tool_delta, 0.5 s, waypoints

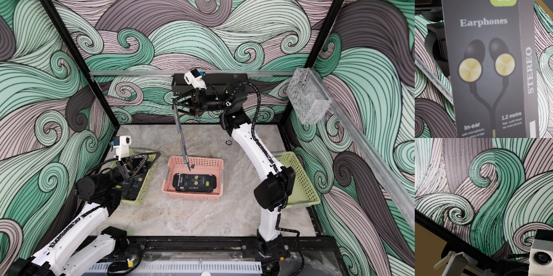R -102 356 445, -96 -12 -24, -23 82 52, 58. L -184 471 327, 87 -42 27, -15 -74 -66, 81. Camera 883, 0 76 65, 100 1 0

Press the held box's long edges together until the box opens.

R502489496501498496494 L494504497497499502499
